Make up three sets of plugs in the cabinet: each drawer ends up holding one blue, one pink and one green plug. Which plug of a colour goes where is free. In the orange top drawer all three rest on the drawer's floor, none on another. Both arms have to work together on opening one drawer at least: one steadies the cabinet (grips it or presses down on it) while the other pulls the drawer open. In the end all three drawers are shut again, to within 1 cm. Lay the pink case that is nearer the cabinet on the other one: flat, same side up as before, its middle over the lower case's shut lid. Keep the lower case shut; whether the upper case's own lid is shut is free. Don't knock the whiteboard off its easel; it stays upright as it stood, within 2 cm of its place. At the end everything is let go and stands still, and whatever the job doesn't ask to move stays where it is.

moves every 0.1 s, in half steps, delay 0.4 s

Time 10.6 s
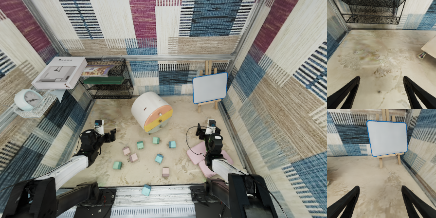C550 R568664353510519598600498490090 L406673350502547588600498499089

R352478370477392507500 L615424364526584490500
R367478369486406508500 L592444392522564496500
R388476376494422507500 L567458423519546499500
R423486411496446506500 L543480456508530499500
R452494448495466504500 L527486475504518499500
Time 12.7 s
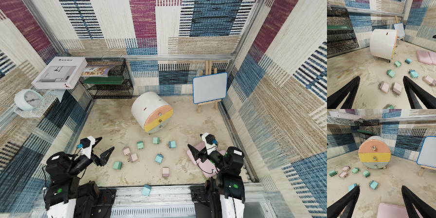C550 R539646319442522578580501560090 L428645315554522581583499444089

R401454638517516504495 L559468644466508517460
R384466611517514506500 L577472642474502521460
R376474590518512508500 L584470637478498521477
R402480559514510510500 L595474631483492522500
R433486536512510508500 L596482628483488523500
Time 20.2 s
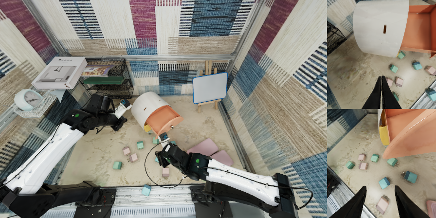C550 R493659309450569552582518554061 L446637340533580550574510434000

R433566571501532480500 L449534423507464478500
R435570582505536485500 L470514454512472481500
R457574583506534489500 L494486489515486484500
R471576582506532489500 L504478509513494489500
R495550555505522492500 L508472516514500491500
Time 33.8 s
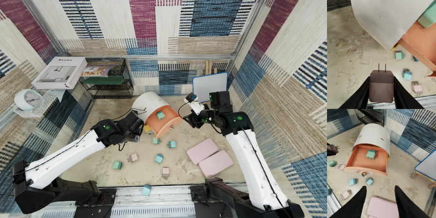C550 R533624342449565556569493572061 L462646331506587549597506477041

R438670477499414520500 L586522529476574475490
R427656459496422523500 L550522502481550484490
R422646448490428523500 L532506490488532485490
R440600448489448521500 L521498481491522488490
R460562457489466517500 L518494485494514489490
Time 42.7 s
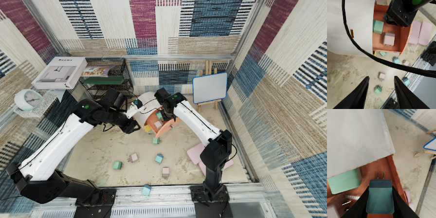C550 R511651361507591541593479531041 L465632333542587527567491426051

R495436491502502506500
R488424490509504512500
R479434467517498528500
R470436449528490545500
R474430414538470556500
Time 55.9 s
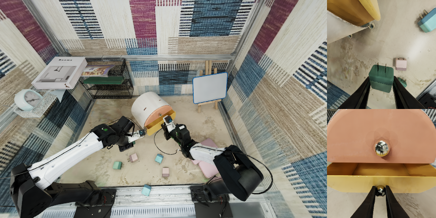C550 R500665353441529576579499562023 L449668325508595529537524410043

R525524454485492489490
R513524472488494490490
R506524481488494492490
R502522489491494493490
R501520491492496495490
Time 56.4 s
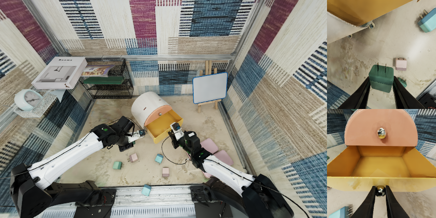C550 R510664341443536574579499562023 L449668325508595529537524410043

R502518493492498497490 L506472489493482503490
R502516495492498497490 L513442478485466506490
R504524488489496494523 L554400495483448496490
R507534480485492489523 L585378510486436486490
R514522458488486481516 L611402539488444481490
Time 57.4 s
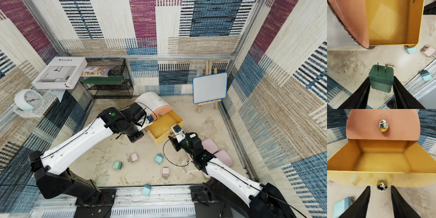C550 R512666336443541571577498563045 L467648330510596527560516421043

R430530379520386394515 L514520503497500514490
R431546376516382396500 L499502498501498508490
R434560367510380398500 L496494500
R439562363507378401500 L496494501
R447566355502380405500 L499494503
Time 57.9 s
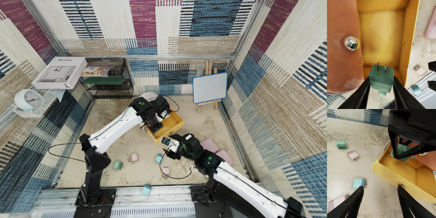C550 R501657318433556549533464587073 L488652341507597524561515422043

R459576353499384406500 L499494503
R481584355496396412500 L501494502
R499584361496406416500 L503494501
R518564406495436438500 L503498501
R525540443496460456500
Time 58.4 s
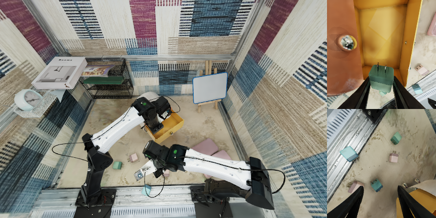C550 R479666291456589507442465574073 L487652341504597523561516422043

R535516480498480471500
R530502495497490480500
R527502498498494484500
R527504498498496484500
R525504499496496484500
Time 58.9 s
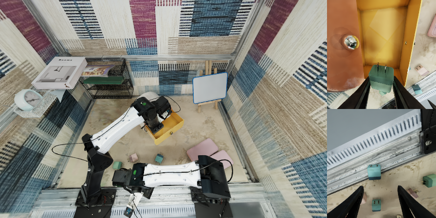C550 R472680269490599494407493537073 L487651341504597525561517423043

R525504499496496484500
R523504498497496486500
R518502497496498489500
R514500497497500493500
R507500497
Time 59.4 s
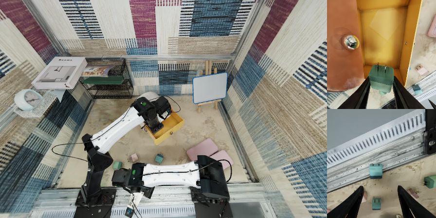C550 R473680270493600494406495535073 L487651341504597525562517423043

R503500497
hold
hold
hold
hold
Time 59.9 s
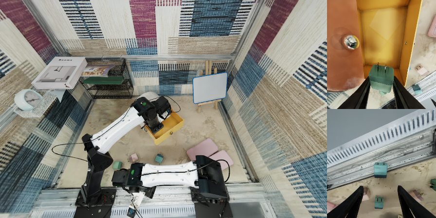C550 R475680269499600493406501533073 L487651341504597525562517423043

hold
L508514505497498493490
L519526510497496486490
L518548514495496487490
L517556517497498486490
R494518502500504504500 L512552521501498487490
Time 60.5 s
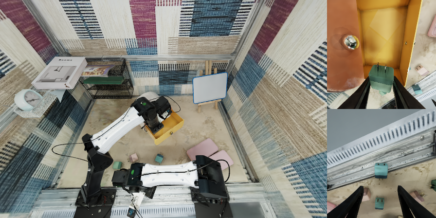C550 R476680269499600492406502533073 L487652341504597525562517423043

R491536504500508506500 L509546524504498488490
R494556502500508504500 L511532524506500487490
R500566500501508502500 L511522524506502487490
R497566499 L506510517505502490490
R497564497 L504504511503502492490
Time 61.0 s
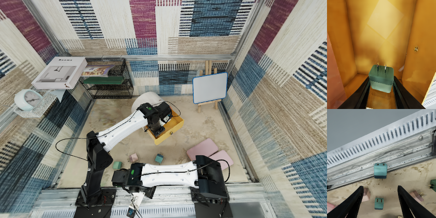C550 R475680269498600492406501533073 L489665342503598520562514423043

R497560497 L503500507502502495490
R499558498 L500496506
R502548499500502500500 L498494505503502497514
R502538499 L498492505504502499508
R504522499 L495480498501500497505
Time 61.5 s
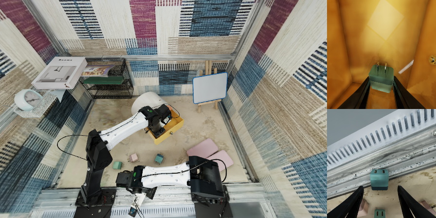C550 R475692269497600492407500536073 L489672344505598521563514424043

R508512499499498498500 L491468486497500497500
R510506498 L486436475495498498500
R511504500 L483402468497498499500
R512504498500498496460 L485386454497500497500
R510504498500496496460 L483390438494506496500
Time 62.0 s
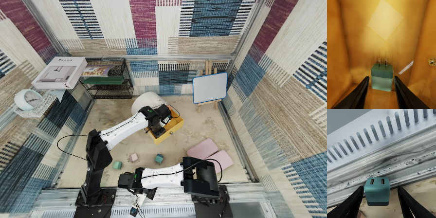C550 R474698269496600492407499536073 L490672345505597522563514424051

R510504498500496496474 L469428396489520498500
R509504501501498497488 L456454367486532497500
R514480503500500496488 L421492361484530498524
R519456504502502493488 L406520375486526492524
R523416521504502494490 L391558411487516494514
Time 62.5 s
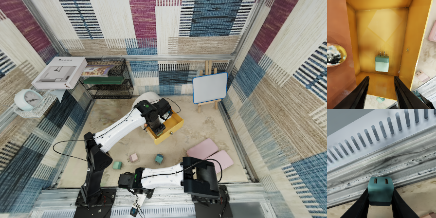C550 R475698269497600492407500536041 L489657341507597523563513423051

R519380538509504501490 L388584438487512494500
R529360581518512508490 L391596467489514494500
R544358616525518510490 L393602477491518493500
R565372638529520508490 L424572486496522491500
R576382642528520506490 L451542491500522489500
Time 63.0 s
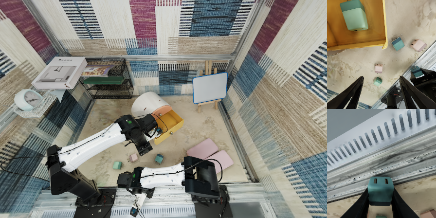C550 R476695269501600492407504536041 L472660317505599511551507414074

R583390640526516505490 L487510501504518488500
R583392640525514503490 L502498499505514490500
R587396638521512505490 L505492496501508491500
R588402636519510506490 L501494491500506494500
R586414636515508505490 L500494489498504494500
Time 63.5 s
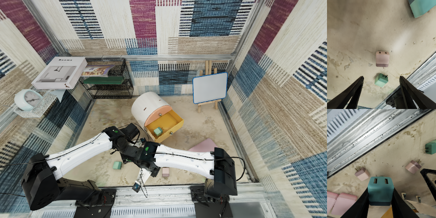C550 R483669293492600504414491550041 L449680311502600501546500411074

R580424637511508506490 L500494489498502494500
R566446646507510508490 L498494490
R552474654503512507490 L497496493
R531510649498514505490 L498500494
R514530642497516508490 L498502494
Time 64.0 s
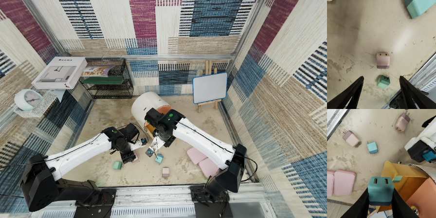C550 R499650324488598517424480562041 L450680312504600503542501409074

R501530594496510506490 L496502495
R494522552497504503490 L497502497
R492502514
R493490503
R496490500
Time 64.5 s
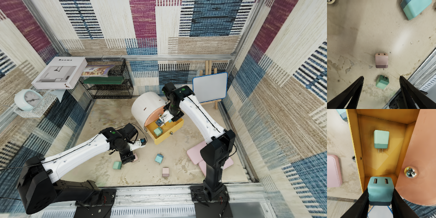C550 R510649357487597519436477573041 L450680311507600503542500409074

R496490500
R496490501
R496490501
R496490501
R496492501
R497494499
hold
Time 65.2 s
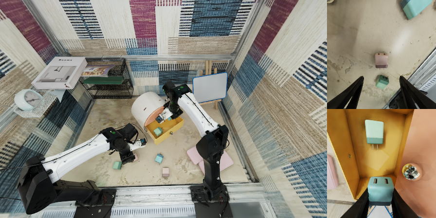C550 R510652361487598518437478574041 L450680311507600503542499409074

hold
hold
R499510503501504504490 L503514503502498499500
R498520507502506510490 L507526508502494499500
R502538510502510512490 L508544510502494499500
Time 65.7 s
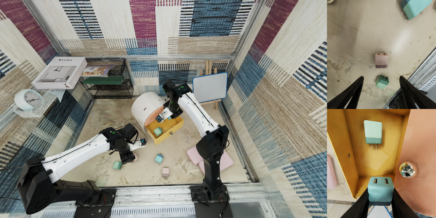C550 R509651361486597519437477574041 L450680311507600502542499409074

R506542515503512514490 L512554515506494498500
R505546524506510511490 L514564514504496499500
R504550533508506510490 L514564514
R501552532509504507490 L515558518506498498500
R500550528508502505490 L515554518506498498500
R499540526508502503490 L514546514
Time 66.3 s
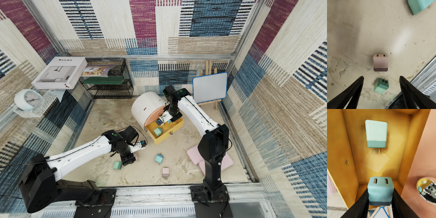C550 R509660360485598515438479575041 L449686310506600501543499410074

R500534523506502504490 L511540513
R503526520 L511528511
R505524513 L508518510502498499500
R507518508 L508510510
R508514503497504499490 L507506506
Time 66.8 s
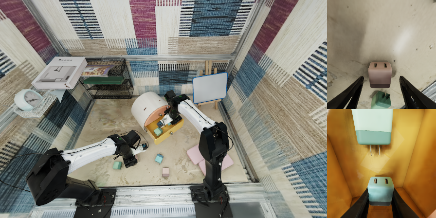C550 R510670363483597517439476576041 L449697310506600501544499410074

R509510501496504500514 L507504506502502499460
R508508499496506500510 L507504506502502499460
R510488492495504498507 L505504507502502499473
R511468483494504496500 L504502505500502500489
R512434476494504496500 L500486500499500503489
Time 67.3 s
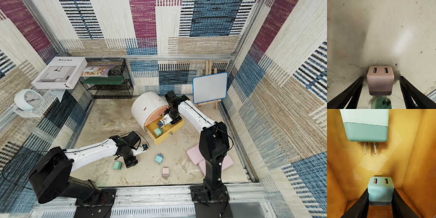C550 R509671364482597518440474576042 L450699310506600502544499410065

R515410471497508497500 L496468495496498506489
R526398460497522503500 L500426496498498501490
R536398448495536508500 L504390494502496493490
R568404425494572524500 L527352503517494472490
R593410413497602537500 L548332507530490454490
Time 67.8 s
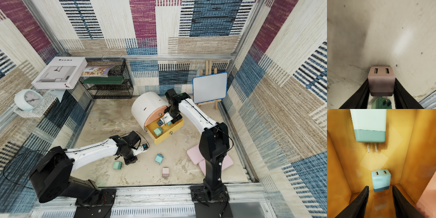C550 R510665364482597518440475576051 L450699311506600502544499410041

R617432385495626549500 L576324527539490440490
R618446378496640557500 L599324546543490434490
R595472389495630560500 L613336566542488435490
R573490404497618559500 L622340580540488438490
R540500448497580544500 L626360595537486445490
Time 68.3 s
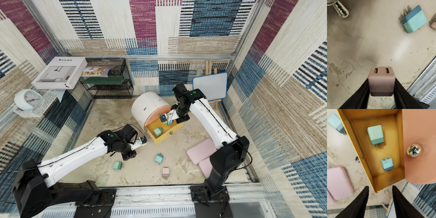C550 R520646350478595524470471591051 L455676314519597514548503412041

R518502480497550527500 L629380609533484451490
R502500510498526516500 L627436619521484466490
R499506515497516510500 L617478622515482477490
R499506515500510506500 L588502595510486486490
R501506515501508504500 L557508566507492491490
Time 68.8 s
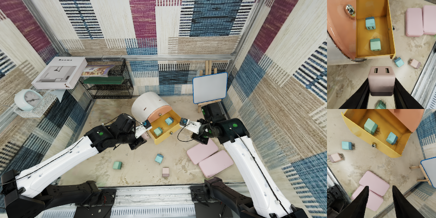C550 R538640326473588540542473587051 L475650326548580537555506417041

R501506515501508504500 L531486535510496492490
R501506515501508504500 L523462526513496489490
R500504511501506504500 L517452521513498489490
R501502508 L516456520513498489490
R500502504 L515460516511498489490
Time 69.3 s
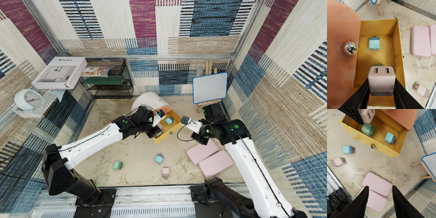C550 R538640326473587541548475584051 L491656342549578540560503420041

L512466515510498492490
L511468513510498492490
L508476510509500495490
L504486505
L502494499
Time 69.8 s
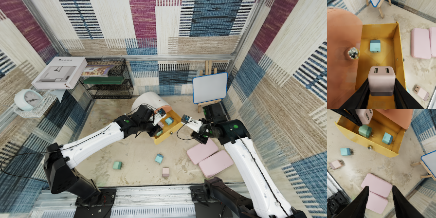C550 R538640328472586543551476582051 L493654344550576541561503421041

L499496498
L499496498
hold
hold
hold
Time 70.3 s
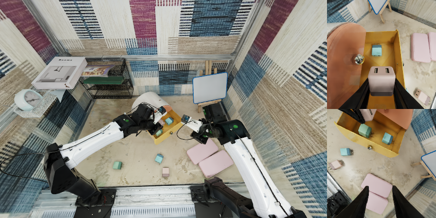C550 R538641328472586543551476582051 L494651346552573544562504421040

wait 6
R485510523509508507500 L503506503
R470520546521518516500 L507516506500498500490
R443538558531528535495 L516538515
R423538568540538553495 L524560523
R414532556542540570500 L530584529
R411520547541540579500 L533608530493498505490
R422502532536534578500 L533604530491498505490
R432490519530530574500 L533584530494498502490
R457468521523522555500 L530568529
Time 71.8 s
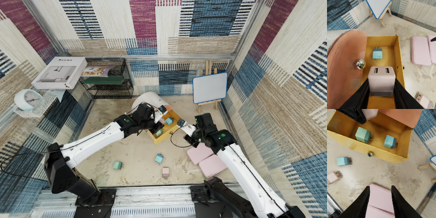C550 R532653330467581548559478578047 L496650347553571547562505422040

R474458523519516538500 L530556527
R489448528516512524500 L523546521
R493458522515510516500 L519540516
R498470516510508509500 L513530512
R501476515509506507500 L510528509
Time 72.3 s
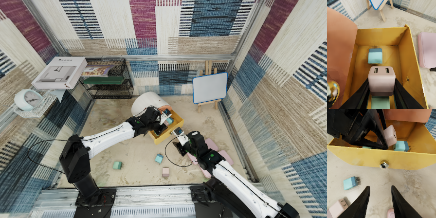C550 R517667329448560561575498566046 L501665353552573545562505422040

R501478513508506505500 L507526508496500501514
R501478513508506505500 L507526508496500501510
R500480511508504503500 L497528497491498505507
R501486508505504502500 L485528484489498511500
R501490504 L469502469489498511500
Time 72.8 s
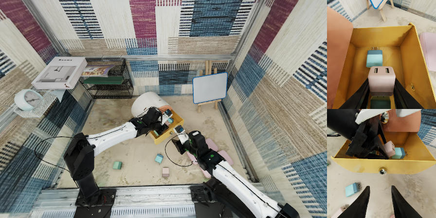C550 R516664330446555564577501564046 L503667354552572546562505422041

R501494502 L452478454487500511500
R498496501 L444440444490500508500
R498498501 L440412439493500505500
L420434419485504512500
L402470400476508520500
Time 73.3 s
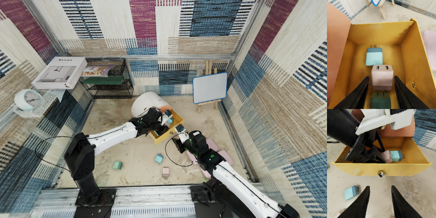C550 R517662332447552567579500562046 L502668353551574544562504422051

L372512384467512532524
L351546368462518540524
L333578371463528548514
L330592374465538550500
L336604383472552549500
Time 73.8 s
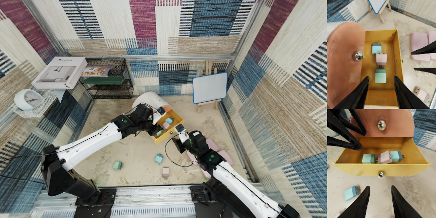C550 R516661332447551568579500562046 L491650343551574543561505421055

L341610387474562549500
L348608389477572547500
L354604391477578545500
L357594383476582543500
L359584378472584545500
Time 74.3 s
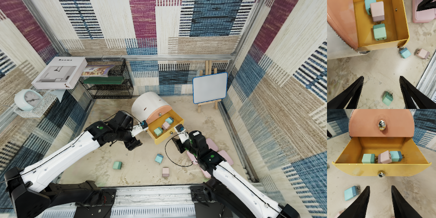C550 R516661332447552567579500562046 L461659325536589527547508412074

L387564389473572536500
L412546405475558529500
L445530429477538519500
L467522442479524512500
L479518450479512508500
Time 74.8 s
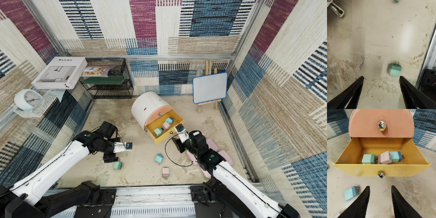C550 R516661332447551568579500562046 L433675310517598510506509401074

L484516453479506508500
L484516453479502506500
L485516454481500505500
L486514458482500505500
L490508469486500503500
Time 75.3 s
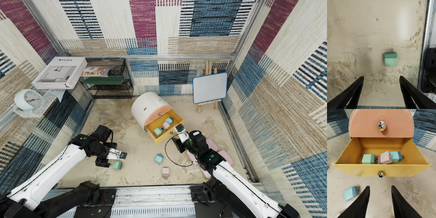C550 R516661332447551568579500562046 L426677306511599507486508401074

L495502482492500501500
L499500492
hold
hold
hold
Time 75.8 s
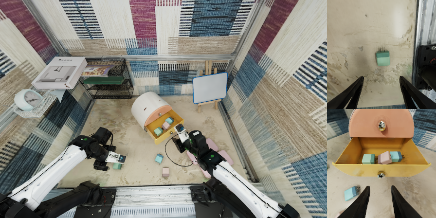C550 R516661332447551568579500562046 L425679301508600500485501401074

hold
R490500514506500504500 L509514512506490498500
R481502529511500506500 L514526520509480496500
R465506548518500513500 L517544521509476496500
R454510560523500515500 L519554523509476496500
R442500571527500520500 L517556521509484496500
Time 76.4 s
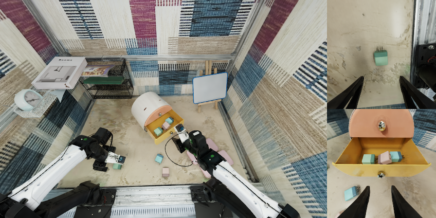C550 R516661332447551568579500562046 L424679300508600498485499401074

R434478581533500526500 L515558522507490497500
R431464584537500529500 L513552523507494497500
R432456586537502531500 L513550523507496497500
R433452583534502528500 L514542520507498497500
R437456577528502523500 L513536517507498497500
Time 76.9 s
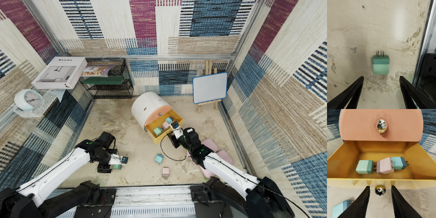C550 R509666342445546570578499562046 L425689300508600499495499400074

R450468560519502516500 L512522515507498497500
R461482545510502509500 L509512514506498498500
R475490529504502505500 L508506510
R482498520 L504504505502500499500
R488498509 L502504499498502501460
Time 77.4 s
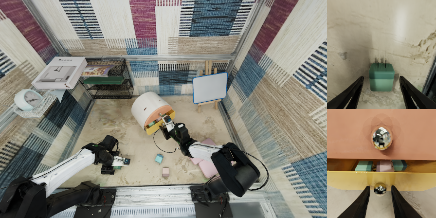C550 R497668358441532574578499563046 L426698300508600499497499400074

R491500504 L501502497498502501460
R502500489502498506500 L501502497498502501473
R510500475502498506500 L501502497498502501489
R525508454505498507500 L503484501498502501489
R542516435507498508500 L503466503498500501489
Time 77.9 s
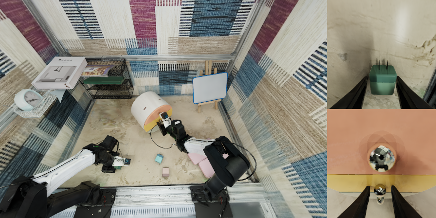C550 R493666363441529575578499562046 L426699300509600500497500400049

R542544437507498508500 L508428516504498499490
R536566448509498507500 L513396534512494498490
R523562465505500507500 L549390578531486492490
R517548477501500504500 L582402608543480490490
R509504490505500507500 L618426613543472488490
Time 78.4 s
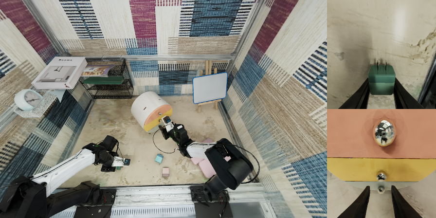C550 R497670356441528575578499562046 L425697299508600498497498400041

R505488496507500506500 L637440617540462487490
R506496493 L655452610536454482490
R506504489 L665458602533448479490
R506506489 L640470581524452480490
R506506489 L612480564518458480490
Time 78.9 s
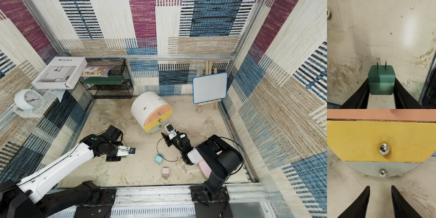C550 R500681351440528575578499562046 L439679313512598515501516401041

R505506492 L565484546515468484490
R504504494 L537484535513476489490
R501502497 L524482529514484491490
L523482528512490491490
L523482528512494493490
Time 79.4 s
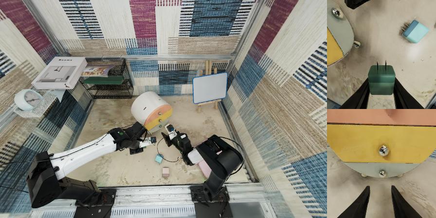C550 R501680351440526576578499562046 L465677324514595527520524405041

L523482528512496493490
L522484524511496494490
L514490514509498495490
L507496508
hold
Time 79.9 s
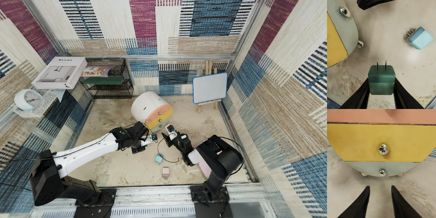C550 R501680350440526575578499562046 L466677325514595529527524407041

hold
L497502497
L497504497
L497504497
L499504496
